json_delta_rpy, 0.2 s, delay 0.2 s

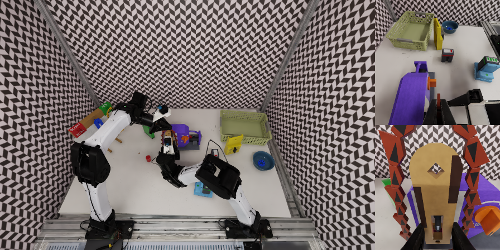R 381 53 120, 99 4 -15, 4 -100 1, 36. L 396 47 238, 1 -86 -51, -100 -3 3, 4. Camera -111 -40 878, 63 0 -78, -1 -100 0

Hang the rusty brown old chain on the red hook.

{"right": {"position": {"x": -5.9, "y": -0.3, "z": 0.0}, "rotation": {"roll": -0.2, "pitch": -0.2, "yaw": 0.0}, "grip": 0.26}, "left": {"position": {"x": 0.1, "y": 0.0, "z": -0.4}, "grip": 0.00}}
